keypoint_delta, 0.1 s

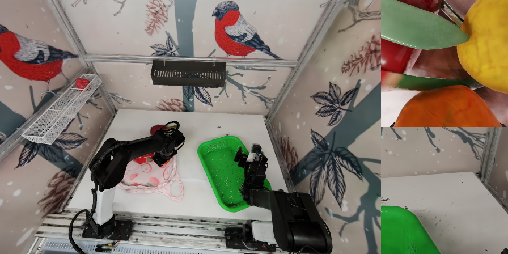R 305 674 398, 26 17 95, 97 -3 -25, 90. L -152 777 414, -25 94 23, 70 1 72, 73. Camera 814, 0 77 64, 100 0 0

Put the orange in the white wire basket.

R500500500 L494442497472497479527499539
